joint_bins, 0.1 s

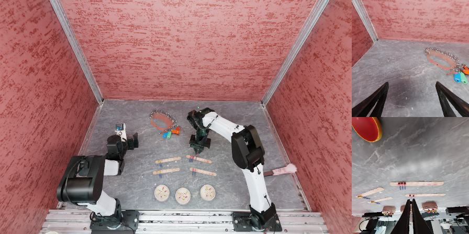R joints 32 129 105 -77 -13 46, 309 -68 59, -27 8 -96, -27 -96 0, 4. L joints 2 90 21 47 3 -4, 388 308 99, 93 -2 -37, 0 -100 7, 92. Camera -124 56 882, 63 -1 -77, 1 -100 1

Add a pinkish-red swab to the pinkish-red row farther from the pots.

128 129 125 132 128 128 0 128 128 128 128 128 128 255
